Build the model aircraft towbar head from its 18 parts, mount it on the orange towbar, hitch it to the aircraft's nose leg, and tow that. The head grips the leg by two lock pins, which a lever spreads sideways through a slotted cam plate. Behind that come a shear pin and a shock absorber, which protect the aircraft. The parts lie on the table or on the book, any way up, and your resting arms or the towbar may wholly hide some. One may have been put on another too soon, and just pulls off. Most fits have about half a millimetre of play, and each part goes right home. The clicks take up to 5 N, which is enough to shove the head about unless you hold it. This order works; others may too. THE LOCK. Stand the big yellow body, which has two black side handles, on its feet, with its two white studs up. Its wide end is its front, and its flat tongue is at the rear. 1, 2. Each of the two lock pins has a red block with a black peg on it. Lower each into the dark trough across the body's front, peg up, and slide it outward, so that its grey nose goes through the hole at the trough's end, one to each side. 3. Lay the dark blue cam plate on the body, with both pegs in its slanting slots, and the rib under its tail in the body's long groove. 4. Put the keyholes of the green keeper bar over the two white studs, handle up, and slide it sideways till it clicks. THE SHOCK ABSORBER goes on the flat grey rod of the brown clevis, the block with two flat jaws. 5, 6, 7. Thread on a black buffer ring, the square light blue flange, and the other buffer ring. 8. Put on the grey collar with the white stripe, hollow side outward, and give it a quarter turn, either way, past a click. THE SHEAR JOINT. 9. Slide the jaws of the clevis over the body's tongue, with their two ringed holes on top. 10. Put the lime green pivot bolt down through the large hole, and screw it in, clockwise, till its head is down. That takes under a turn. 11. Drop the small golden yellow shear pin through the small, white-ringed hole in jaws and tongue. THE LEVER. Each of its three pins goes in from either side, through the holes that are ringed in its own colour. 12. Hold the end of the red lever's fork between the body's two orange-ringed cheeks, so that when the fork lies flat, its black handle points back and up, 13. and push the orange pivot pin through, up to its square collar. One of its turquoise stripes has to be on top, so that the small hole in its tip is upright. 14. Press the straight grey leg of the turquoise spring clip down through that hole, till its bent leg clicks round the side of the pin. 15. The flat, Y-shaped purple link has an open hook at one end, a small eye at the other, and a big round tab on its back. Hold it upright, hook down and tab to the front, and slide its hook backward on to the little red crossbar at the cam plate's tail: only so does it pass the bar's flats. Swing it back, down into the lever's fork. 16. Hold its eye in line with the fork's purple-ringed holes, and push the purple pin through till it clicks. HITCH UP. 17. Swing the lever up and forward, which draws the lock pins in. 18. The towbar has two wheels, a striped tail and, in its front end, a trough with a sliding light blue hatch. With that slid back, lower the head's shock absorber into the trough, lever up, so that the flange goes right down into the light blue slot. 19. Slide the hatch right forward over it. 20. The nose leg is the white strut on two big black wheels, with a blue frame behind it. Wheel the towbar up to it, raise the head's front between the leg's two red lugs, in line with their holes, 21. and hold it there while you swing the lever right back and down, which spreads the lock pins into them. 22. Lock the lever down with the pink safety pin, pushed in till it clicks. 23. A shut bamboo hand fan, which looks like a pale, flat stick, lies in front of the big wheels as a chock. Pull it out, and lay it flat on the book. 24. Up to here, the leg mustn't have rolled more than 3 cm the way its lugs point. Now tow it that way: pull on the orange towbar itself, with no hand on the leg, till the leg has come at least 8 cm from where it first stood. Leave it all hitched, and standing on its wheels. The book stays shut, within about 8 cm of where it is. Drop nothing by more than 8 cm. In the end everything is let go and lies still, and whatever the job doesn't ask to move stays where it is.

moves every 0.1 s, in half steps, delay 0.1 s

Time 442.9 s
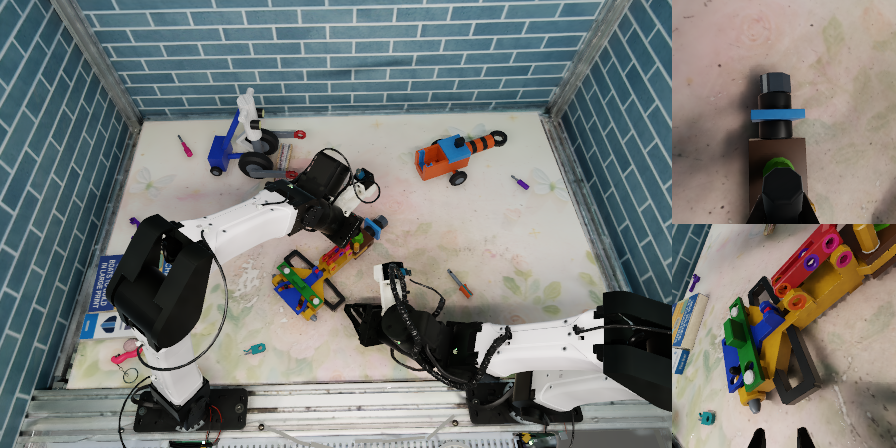C559 R502687318435552555573563527018 L507685358547584526568485428016

L502508500516502512490
L502508500516502512490
L500508500514502512490
L500506498514502512490
